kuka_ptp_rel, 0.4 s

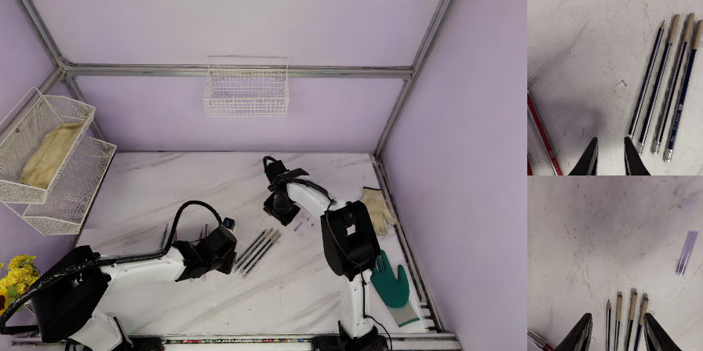R joints 23 117 90 -54 -2 62, 383 -122 67, 13 10 -99, -60 -79 -16, 46. L joints -52 93 48 -15 -14 -26, 258 42 52, 47 -23 -85, -39 -92 3, 19. Camera -117 -57 906, 63 -2 -78, -1 -100 1

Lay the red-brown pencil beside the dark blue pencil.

R: PTP_REL {A1 4.09, A2 1.92, A3 1.86, A4 2.95, A5 -0.19, A6 4.11}
R: GRIP(46.1)
L: PTP_REL {A1 0.16, A2 -1.22, A3 -4.63, A4 -3.47, A5 -6.15, A6 -16.15}
L: GRIP(20.6)
